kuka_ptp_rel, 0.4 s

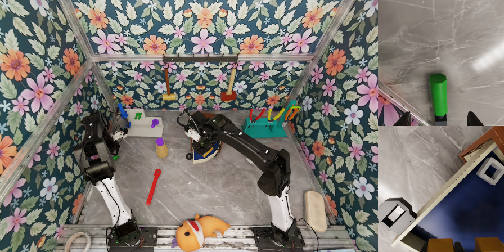R joints 45 120 119 -74 0 0, 329 18 167, 18 18 -97, 71 -70 0, 21. L joints 25 124 105 -71 1 63, 384 480 73, 0 1 -100, -63 -78 0, 52. Camera -119 66 889, 64 1 -77, 0 -100 -1

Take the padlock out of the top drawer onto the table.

R: PTP_REL {A1 -1.56, A2 -12.38, A3 -15.83, A4 3.07, A5 1.35, A6 6.74}
R: GRIP(0.0)
L: GRIP(51.0)
